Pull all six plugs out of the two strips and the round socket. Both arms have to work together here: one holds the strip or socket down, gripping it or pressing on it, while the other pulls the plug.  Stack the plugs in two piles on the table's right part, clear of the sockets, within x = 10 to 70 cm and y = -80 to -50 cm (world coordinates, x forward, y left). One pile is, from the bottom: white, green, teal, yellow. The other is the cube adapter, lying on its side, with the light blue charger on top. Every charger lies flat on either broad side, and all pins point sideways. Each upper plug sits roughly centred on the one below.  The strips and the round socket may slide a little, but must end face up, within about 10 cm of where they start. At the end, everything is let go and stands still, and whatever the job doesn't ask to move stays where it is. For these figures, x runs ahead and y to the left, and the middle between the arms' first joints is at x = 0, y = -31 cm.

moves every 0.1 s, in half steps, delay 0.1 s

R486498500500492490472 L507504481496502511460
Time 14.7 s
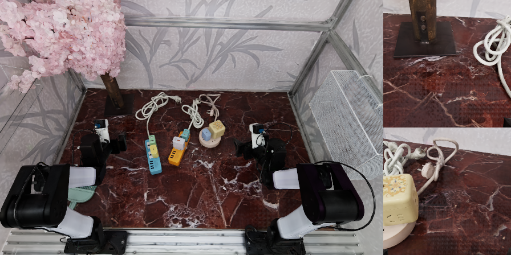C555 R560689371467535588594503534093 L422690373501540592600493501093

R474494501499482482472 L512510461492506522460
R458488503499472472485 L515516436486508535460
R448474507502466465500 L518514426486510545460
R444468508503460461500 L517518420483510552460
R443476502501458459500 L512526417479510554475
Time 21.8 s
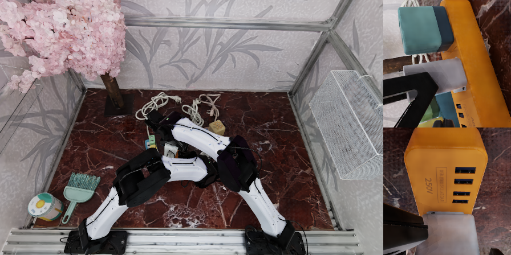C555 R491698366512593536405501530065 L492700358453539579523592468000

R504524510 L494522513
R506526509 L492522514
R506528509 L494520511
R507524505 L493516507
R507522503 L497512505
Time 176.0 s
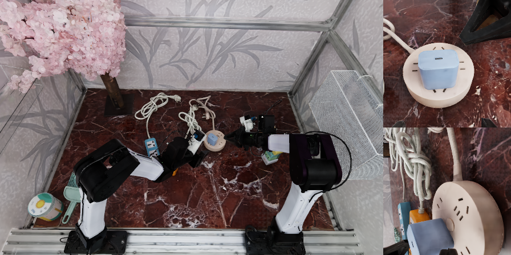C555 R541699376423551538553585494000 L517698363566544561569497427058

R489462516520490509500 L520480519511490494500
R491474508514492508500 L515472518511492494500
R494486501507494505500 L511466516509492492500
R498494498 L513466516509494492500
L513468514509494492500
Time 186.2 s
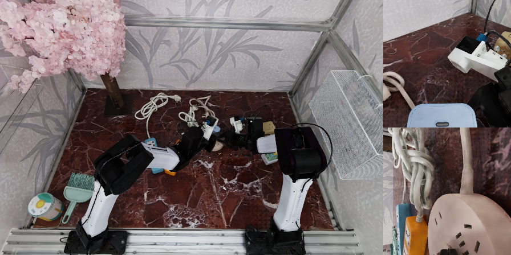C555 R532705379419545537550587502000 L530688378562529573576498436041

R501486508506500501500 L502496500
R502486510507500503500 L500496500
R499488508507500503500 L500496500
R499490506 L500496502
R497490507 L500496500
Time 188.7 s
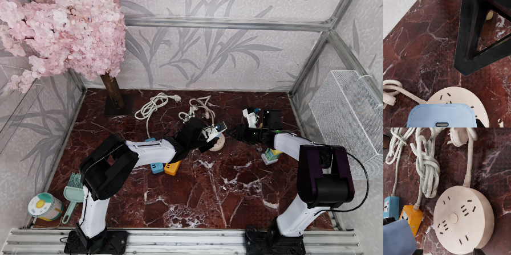C555 R545688375432558545571568518043 L529686372565551557546534418042

R522512486509496458514 L484536456501536553490
R516518489501498471500 L484536454501536553490
R511524492497500482500 L482534454501536553490
R507522493494500487500 L484532452501536553490
R503518493496500490500 L483532450501538553490
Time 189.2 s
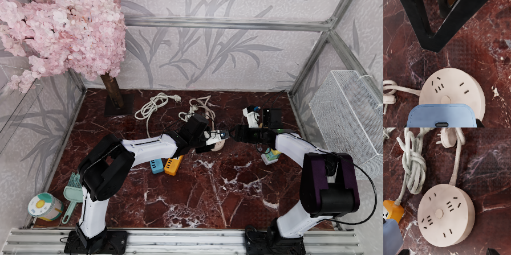C555 R548687373442566548581554523060 L528689368559565548518548414042

R503516493494498491500 L482536452499536553490
R501512496497498494500 L476542453499534555490
R501510496 L474548454500534557490
R500508498 L469558453498534559490
R500506498 L469566453496534562490
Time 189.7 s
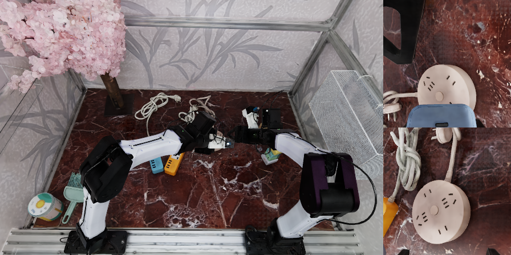C555 R549689373444568547583551524060 L528687363551575542488555417042

R498506498 L467572453495534562490
R500506498 L464582454495532564490
R500506500 L461586450493532566490
R500506500 L459582450493532566490
R500506500 L460578454493534566490
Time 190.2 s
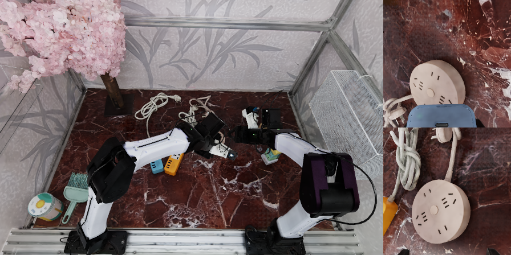C555 R549689373445568547583551524060 L528688358539583539461553425042

R500504500 L458574455495532564490
L456574455495532566490
L453574453495532566490
L453572453494534568490
L451570454494532568490
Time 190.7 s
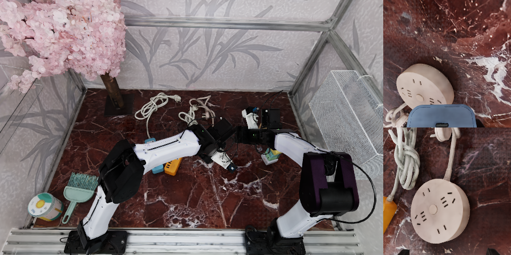C555 R549689373445569547583551523060 L527692353522590537432542440042

L450570456496532568490
L445570455496532568490
L443574455496532570490
L446576459496532570490
L449580466494524560490
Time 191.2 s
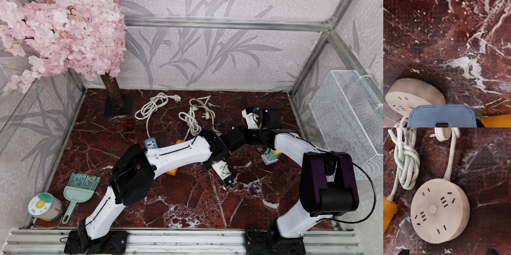C555 R549689373445569547583551523060 L526696348505592539413523457042

L449582472492516548490
L450576478490508538490
L450572482489504532490
L452576480489504532490
L452580478489502532490
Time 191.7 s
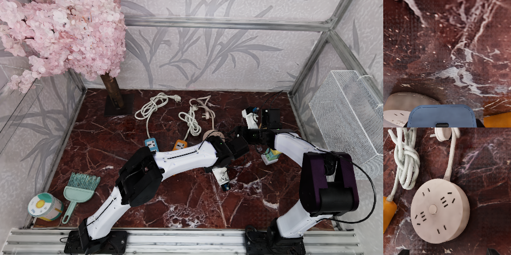C555 R549689373445569547583551523060 L525700347498591541408514465042

L452578478489502530490
L453576478489502528490
L455574477488502526490
L458570479488500526490
L457566477488500526490
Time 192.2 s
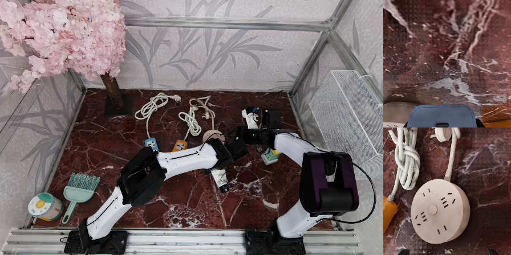C555 R548689373444569547583551524060 L525704347497591542407512466042

L455562477488500526490
L455558477488500526490
L455556477488500526490
L453556478488500526490
L458550479490500524490
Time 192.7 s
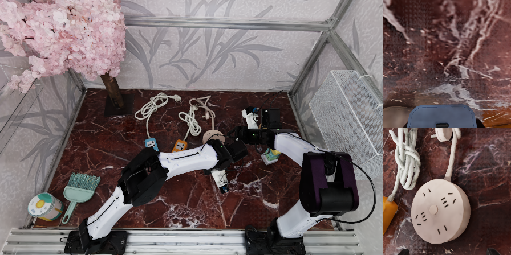C555 R548689373444569547583551524060 L524707347495591541407511465042

L466534481491500520490
L480512489496500511490
L493498495
L497496496
L500496498
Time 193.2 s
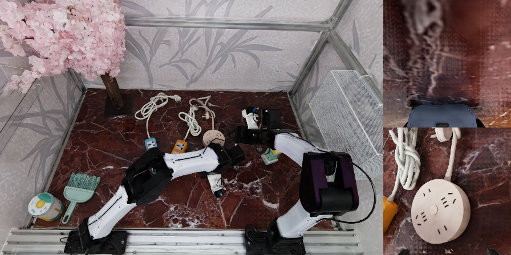C555 R548689373444569547583551524060 L519712344487592537406500465042

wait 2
L502496502
L502496502
L500496502
L502496502
hold
L502496502
L500496502500500500520
L500496502500500500520
L500496502500500500515
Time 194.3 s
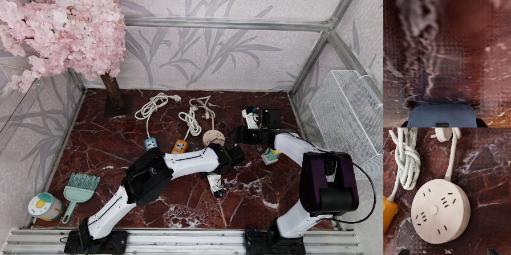C555 R548689373444569547583551524060 L519712344486592537406500466046

hold
hold
L502496502
L504476497
L505454493
L504430489
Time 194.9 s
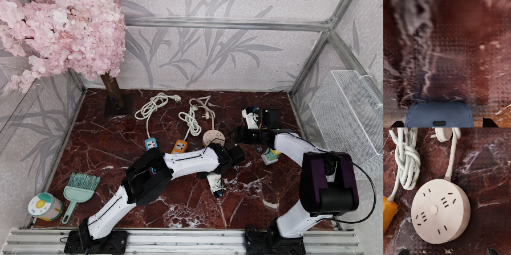C555 R548689373444569547583551524060 L519712344485592537406499466060

L501414484
R488500480501500494500 L477412484501492494533
R479502461504500487500 L454414490500486490533
R467500439506500479500 L430434494500482488517
R464486433512502474500 L418456494498480488500
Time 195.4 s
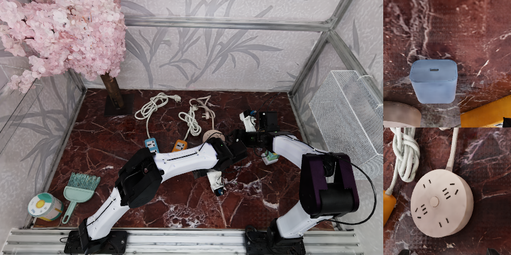C555 R546692368445571544583550524060 L516699341486592537407501464092

R469476440517504471500 L415476499496476487500
R476480443519508468500 L423482503497476482500
R480490441517510469500 L432480504499476480500
R481494438517510469500 L434476503500478478500
R483494440517512469500 L436476503500478478500
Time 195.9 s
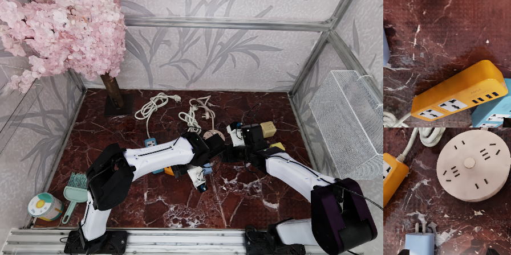C555 R535691352454576546589534532060 L497694341484593533413502451092

R486492442517512469500 L433476501500478478500
R489494439517514469500 L436478503498478478500
R494498440515514469500 L437480501499480480500
R510500462512516476500 L460488501499486482500
R513500471512516478500 L467490500499488484500
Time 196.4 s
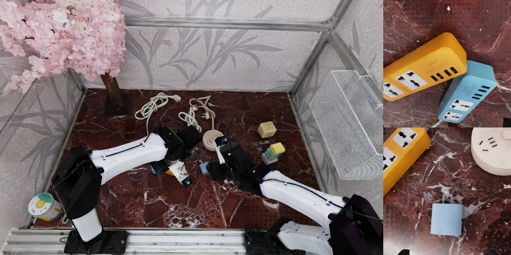C555 R526691337464578551591517538060 L481689341487594531421509440092

R514500475513516481500 L471494499500490486500
R507498468515512481500 L469494499500488486500
R508494476514512485500 L474492501500490488500
R513498494512512488500 L488492502500494488500
R516502507512512490500 L500498502500498490500
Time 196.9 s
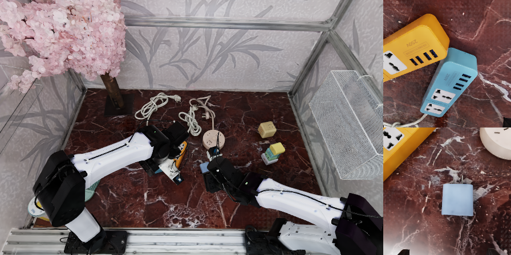C555 R523693330471579554592508538060 L474688340489595530425511435092

R514508512511510492500 L504502499499500492500
R508512513511508492500 L506502499499500494500
R504510513509508494500 L506502499501500494500
R498506514511506494500 L506502499501500494500
R498504514511506496500 L504500501501500494500
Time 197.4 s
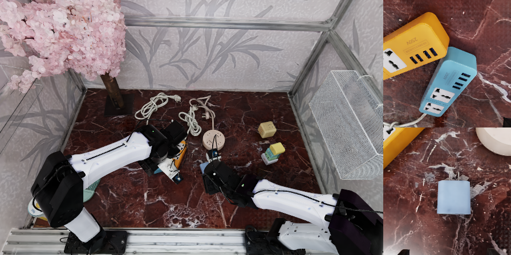C555 R523695330476579556593504536060 L473687341490595529426512434092

R502498512511506496500 L504498501
R506494511510506498500 L503496504
R508490511510506498500
R510492510508506497500
R510492510508506497500
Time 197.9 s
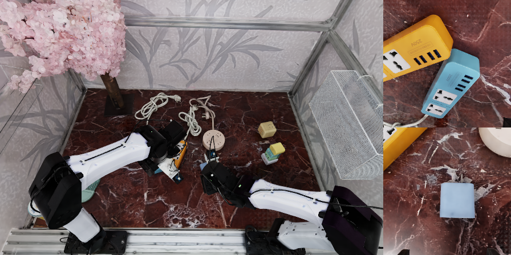C555 R522697330476578557593503536060 L474687341492595530427515434092

R510492508508506497500
R510492508508506497500
R507494505506504499500
R503496504
hold
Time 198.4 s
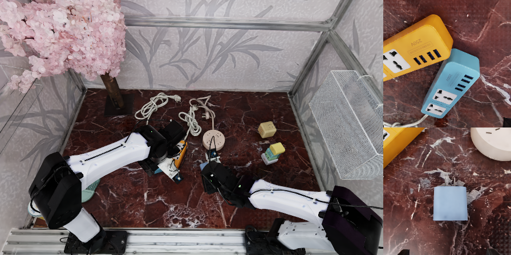C555 R523696331479577560594500534060 L474687341492595530427515434092

R498496500
R498496498
R498496498
hold
hold
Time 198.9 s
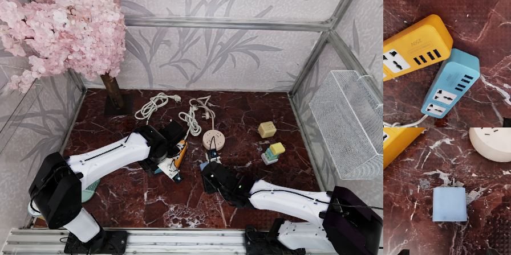C555 R523696332479577561594500533060 L474687341492595530427515434092

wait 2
R500514512
R498526525
R494542536
R491552540
R489540528
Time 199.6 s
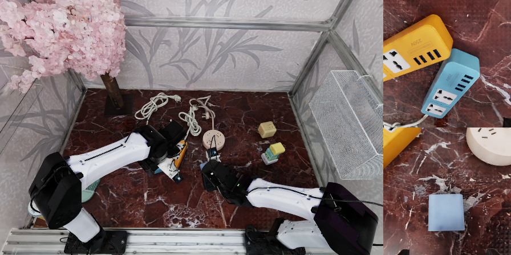C555 R524699335480576562595500531060 L474687341492595530427515434092

R484532525
R482526523500494502500
R484532525
R489526518
R487520519
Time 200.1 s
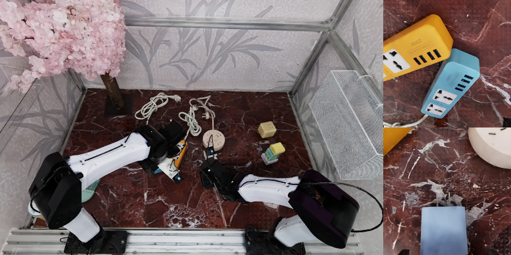C555 R522706339481577561595499532060 L474687341492595530427515434092

R487514517
R487518517
R487520517
R487518519
R485518519
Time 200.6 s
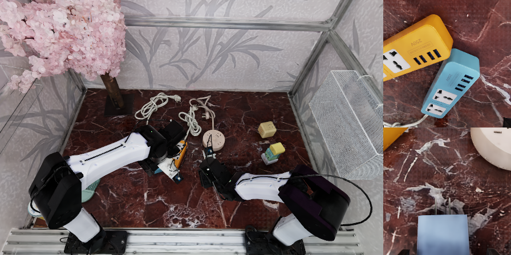C555 R522709341480576561595499532060 L474687341492595530427515434092

R487512517
R486506515
R486500513
R488500512
R488502510
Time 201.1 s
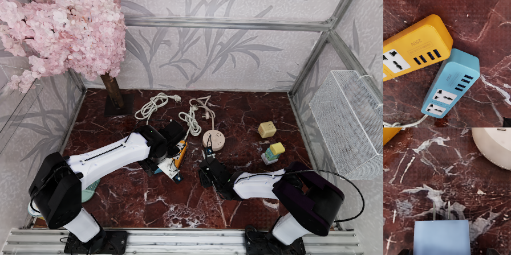C555 R522710342480576561595499532060 L474687341492595530427515434092

R488502510
R489502508
R494502503
hold
hold
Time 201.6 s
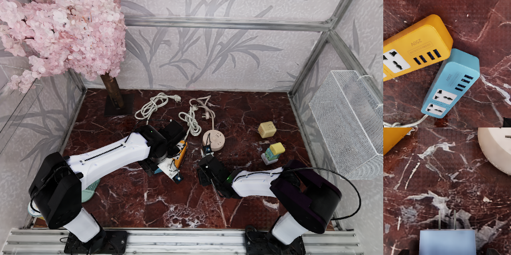C555 R520710343479576561594500533060 L474687341492595530427515434092

hold
R502502500500500500468
R502500500500500500468
R500500500500502500483
R500500500500502500487
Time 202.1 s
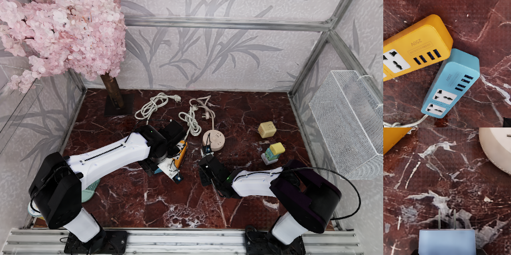C555 R520710343478577560594500534042 L474687341492595530427515434092

R500500500500502500487
R502500500500500500487
R502482500
R502466500
R502444500
R500424500
R500438500
R506464497
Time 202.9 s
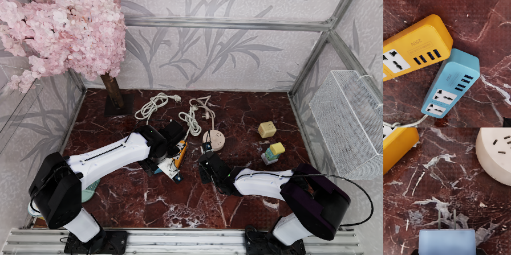C555 R519703344478576561594501534042 L474687341492595530427515434092

R510492490
R510500490
R507494495
R504492497
R502490498
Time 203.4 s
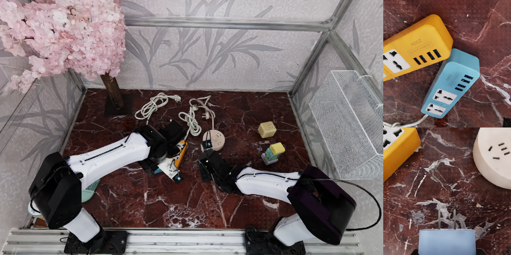C555 R520702343479577560594500534042 L474687341492595530427515434092

R502490500
R500494500
hold
hold
hold
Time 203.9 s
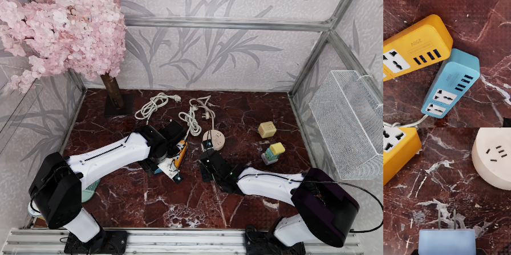C555 R520700343478577560594500534042 L474687341492595530427515434092

R518498511498512500490
R535494524498526498490
R553488537498540498490
R561478548500548498490
R570478553500554498490
R578484551499556496490
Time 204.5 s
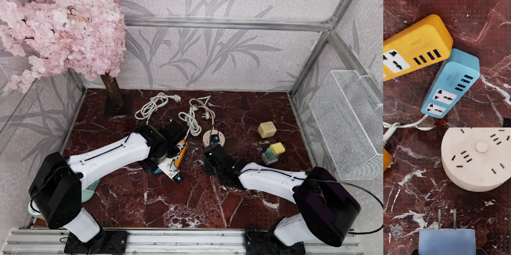C555 R527698349488577562599501517042 L474687341492595530427515434092

R582490549497556494490
R581496545495556493490
R581498545494556491490
R582496543494556491490
R584496542496558490490
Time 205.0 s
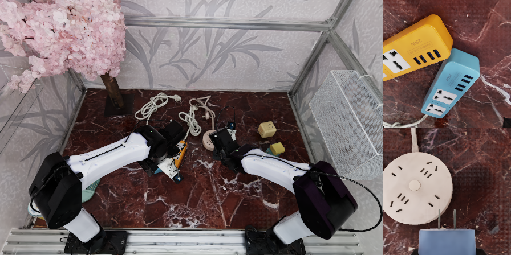C555 R540693360509578562599502484042 L474687341492595530427515434092

R586494540496558490490
R586494540494558491490
R586494538494556491490
R586496538494556491490
R587498534494556491490
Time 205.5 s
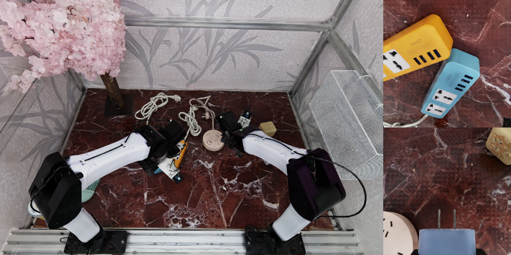C555 R554689371529578555587502451042 L474687341492595530427515434092

R587500532494556491490
R586498530494558491490
R586498530494556489490
R586498528494556489490
R588502525492556489490
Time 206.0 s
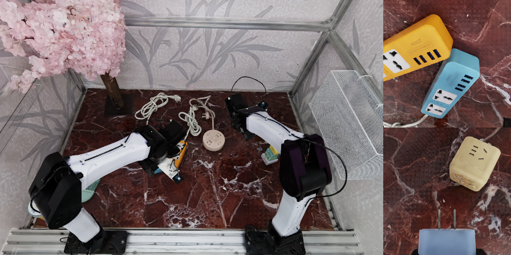C555 R567686380543579544568504427042 L474687341492595530427515434092

R589504521492556489490
R566510505490540490490
R559514498490536488490
R552516497490532488490
R552516507492532489490
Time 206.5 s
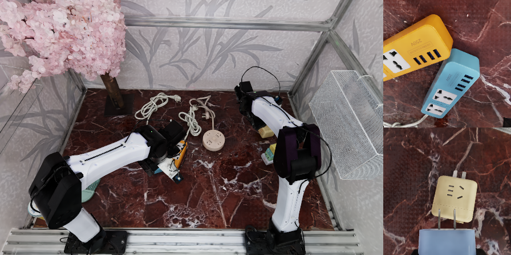C555 R580684388554579530543505410042 L474687341492595530427515434092

R547518500490526490490
R539526491490520488490
R528532487488514488490
R521536490490510488490
R519536493490510490490
